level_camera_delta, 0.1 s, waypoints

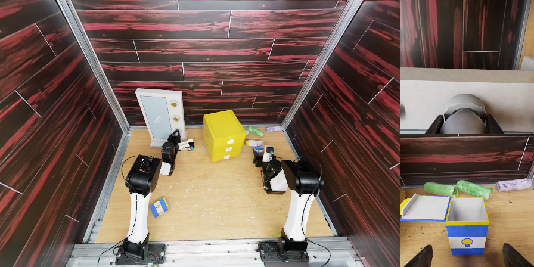R 376 815 562, 3 17 98, 100 1 -3, 68. L -130 746 649, 14 0 99, 3 100 -1, 41. Camera 882, 1 75 66, 100 -1 0

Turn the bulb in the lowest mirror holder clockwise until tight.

R500500500499500499501 L500500500501500499539
